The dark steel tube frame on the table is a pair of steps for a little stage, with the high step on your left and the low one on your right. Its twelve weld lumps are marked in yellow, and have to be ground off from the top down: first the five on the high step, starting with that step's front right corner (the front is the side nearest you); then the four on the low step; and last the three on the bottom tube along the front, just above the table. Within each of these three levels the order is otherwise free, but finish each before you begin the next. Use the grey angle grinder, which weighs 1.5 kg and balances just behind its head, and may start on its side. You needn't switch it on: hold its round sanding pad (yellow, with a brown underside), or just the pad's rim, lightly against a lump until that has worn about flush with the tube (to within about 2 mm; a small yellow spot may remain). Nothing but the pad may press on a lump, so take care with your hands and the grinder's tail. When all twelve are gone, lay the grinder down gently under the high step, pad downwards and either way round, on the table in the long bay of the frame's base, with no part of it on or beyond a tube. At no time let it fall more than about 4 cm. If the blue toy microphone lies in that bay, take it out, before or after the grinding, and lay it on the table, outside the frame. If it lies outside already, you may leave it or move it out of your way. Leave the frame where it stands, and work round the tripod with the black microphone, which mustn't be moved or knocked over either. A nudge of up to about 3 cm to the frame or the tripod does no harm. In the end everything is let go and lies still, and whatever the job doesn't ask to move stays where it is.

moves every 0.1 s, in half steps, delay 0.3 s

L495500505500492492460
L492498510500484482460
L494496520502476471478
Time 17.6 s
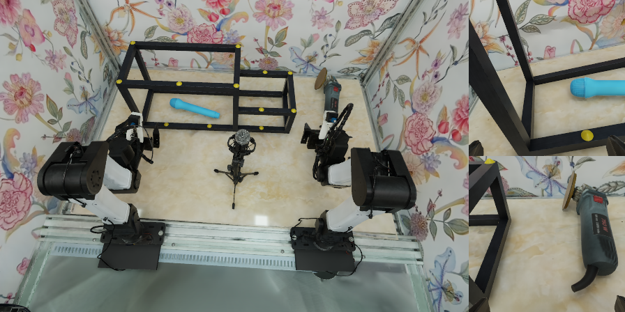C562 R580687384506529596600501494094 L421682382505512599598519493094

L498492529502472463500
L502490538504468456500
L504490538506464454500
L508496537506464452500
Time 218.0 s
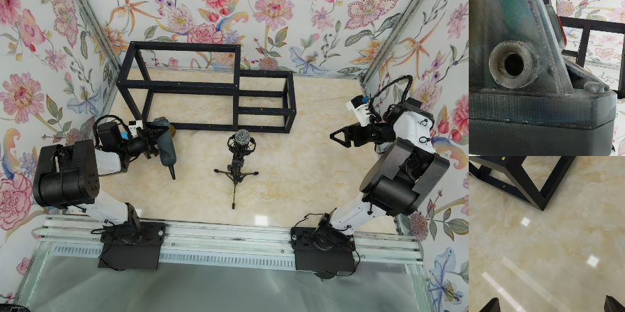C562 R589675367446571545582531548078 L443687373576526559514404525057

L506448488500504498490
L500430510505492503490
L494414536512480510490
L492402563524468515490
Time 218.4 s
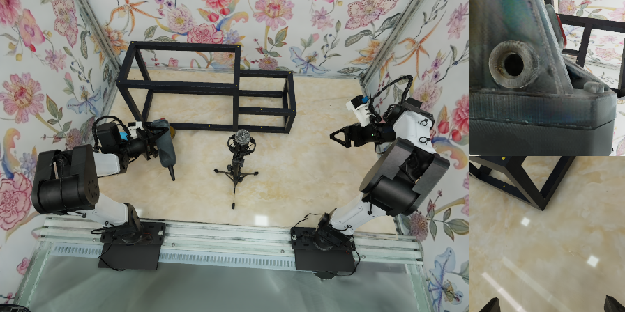C562 R589675367446571545582531548078 L443686371576528559513405528057

L491394578533460519490
L496394581540456516490
L494390585546450514490
L491388590554444511490
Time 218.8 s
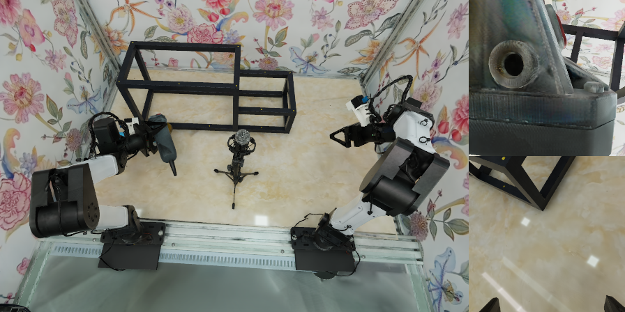C562 R589675367446571545582531548078 L443679373570530565515405528057

L488378593561438509490
L480378582561448505490
L474384577560444503490
L471392574558440501490
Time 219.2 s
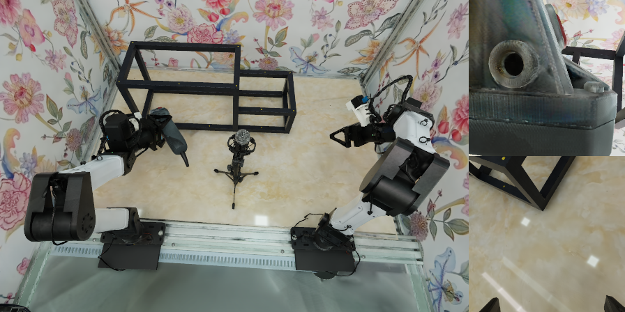C562 R589675367446571545582531548078 L447677378557533575518406528057

L473400572556432502490
L477402563555432500490
L471402554555428498490
L461398548556424496490
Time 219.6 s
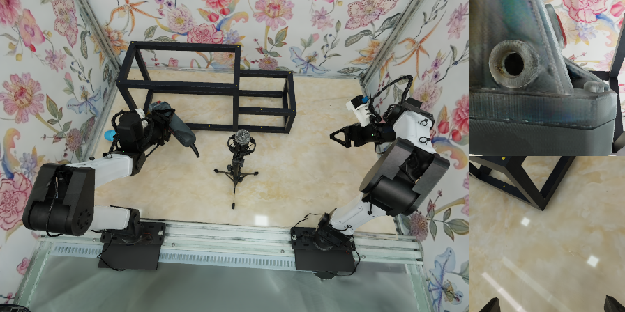C562 R589675367446571545582531548078 L449677385542531585521405524057

L453398539556420494490
L450398532556416492490
L449404522553414488490
L449408511552412486490
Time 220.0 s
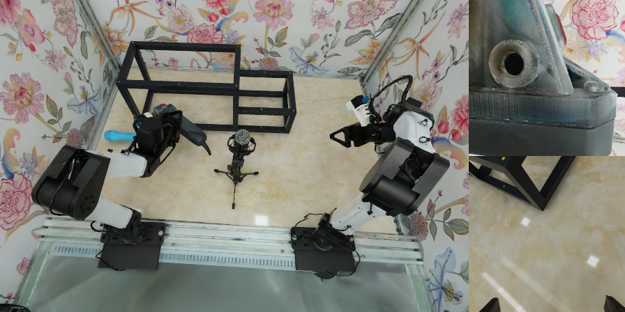C562 R589675367446571545582531548078 L453683387525533591525407526057

L454414498551412482490
L458418487551412478490
L463418482552420474490
L462418478549428473490
